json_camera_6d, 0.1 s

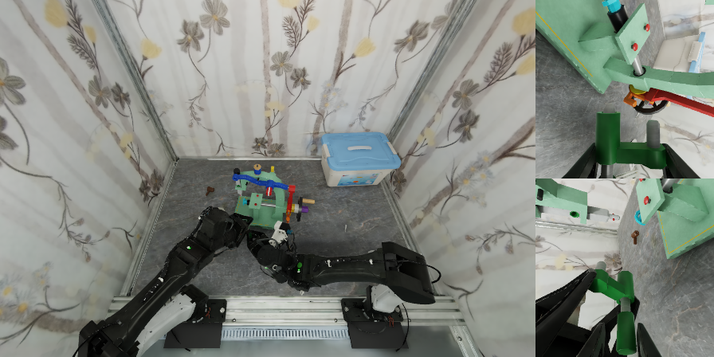R -58 196 752, -56 -40 72, 32 70 64, 27. L -74 165 774, 55 -13 83, 40 -82 -40, 51. Camera 897, 0 -63 -78
{"right": {"position": [-0.058, 0.196, 0.752], "rotation": [0.764, -0.588, 0.268, 0.319, 0.703, 0.635], "gripper": 0.027}, "left": {"position": [-0.074, 0.165, 0.774], "rotation": [-0.733, -0.551, 0.399, 0.403, -0.824, -0.397], "gripper": 0.051}}

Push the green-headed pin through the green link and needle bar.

{"right": {"position": [-0.060, 0.197, 0.757], "rotation": [0.758, -0.598, 0.259, 0.328, 0.694, 0.641], "gripper": 0.026}, "left": {"position": [-0.074, 0.165, 0.774], "rotation": [-0.733, -0.551, 0.399, 0.404, -0.824, -0.397], "gripper": 0.038}}
